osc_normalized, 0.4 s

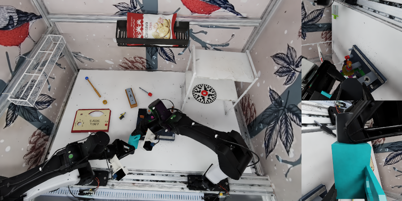R 174 62 172, -25 80 -55, 29 60 75, 36. L 98 78 191, 24 -78 -57, -21 53 -82, 27. Camera -108 -19 932, 54 2 -84, 4 -100 0

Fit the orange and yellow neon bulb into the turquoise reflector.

[-0.002, 0.000, 0.000, 0.001, 0.001, 0.001, 1.00, 0.000, 0.015, 0.035, 0.397, -0.047, -0.132, 1.00]
